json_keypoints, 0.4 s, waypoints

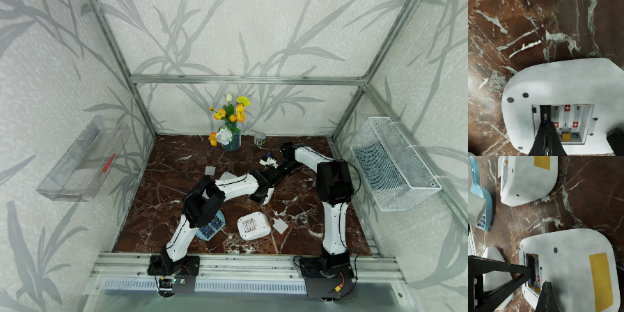R 365 -97 63, -22 67 -71, 67 -42 -61, 0. L 311 -62 40, 31 -14 -94, 85 -41 34, 3. Camera -131 60 892, 62 1 -78, 1 -100 0
{"right": {"points": [391.1, -177.0, 148.7, 358.0, -92.5, 69.5, 371.5, -101.0, 57.4]}, "left": {"points": [273.6, -44.8, 153.1, 320.6, -66.5, 44.3, 301.5, -57.3, 36.5]}}

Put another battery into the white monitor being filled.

{"right": {"points": [392.3, -178.6, 139.7, 359.9, -97.9, 56.4, 373.5, -106.9, 44.8]}, "left": {"points": [246.3, -16.0, 207.9, 290.2, -40.8, 97.6, 264.4, -19.1, 88.0]}}
